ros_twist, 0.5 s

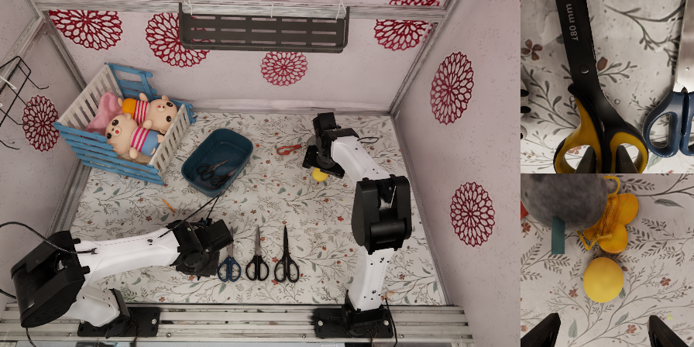R 444 -259 86, 30 -11 -95, -34 -94 0, 79. L 137 99 39, 7 -3 -100, -11 -99 2, 15. Camera -107 -39 918, 53 -2 -85, 0 -100 2

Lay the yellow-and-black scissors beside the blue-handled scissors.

right_twist: {linear: {x: 0.000, y: 0.000, z: 0.000}, angular: {x: 0.00, y: 0.00, z: 0.00}}
right_gripper: {position: 0.079}
left_twist: {linear: {x: -0.003, y: 0.001, z: -0.025}, angular: {x: 0.01, y: 0.00, z: 0.01}}
left_gripper: {position: 0.000}
